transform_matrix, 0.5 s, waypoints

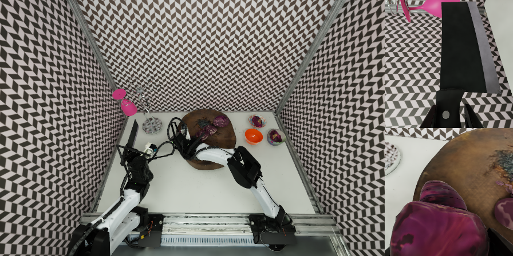R 425 109 97, 80 10 -60, 14 -99 2, 82. L 284 380 210, 76 65 -8, -5 -6 -100, 31. Camera -112 46 882, 62 2 -78, 1 -100 -2
right matrix: 0.588 0.135 0.797 0.425 0.099 -0.991 0.095 0.109 0.802 0.023 -0.596 0.097; gripper: 0.082
left matrix: 0.648 -0.054 0.760 0.284 -0.762 -0.055 0.646 0.380 0.007 -0.997 -0.077 0.210; gripper: 0.031

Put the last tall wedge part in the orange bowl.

right matrix: 0.565 0.270 0.779 0.416 0.177 -0.963 0.205 0.056 0.806 0.022 -0.592 0.158; gripper: 0.076
left matrix: 0.648 -0.054 0.760 0.284 -0.762 -0.055 0.646 0.380 0.007 -0.997 -0.076 0.210; gripper: 0.000
